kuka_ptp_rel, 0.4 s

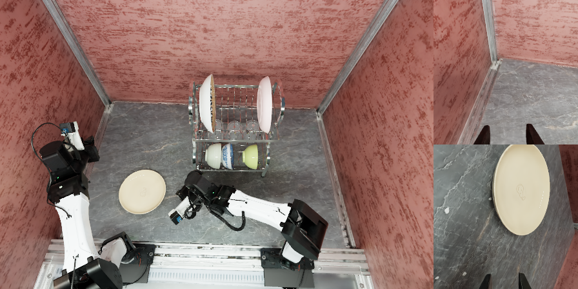R joints 62 97 63 -10 -8 -80, 198 111 128, 23 68 -69, 46 55 70, 22. L joints 29 60 55 -19 15 7, 328 435 295, 90 19 -39, 21 -98 0, 30. Camera -81 -11 991, 51 -1 -86, 3 -100 3

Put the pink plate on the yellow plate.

R: PTP_REL {A1 -14.31, A2 -22.19, A3 -12.14, A4 -2.02, A5 -12.17, A6 14.58}
R: GRIP(29.9)
L: GRIP(29.9)
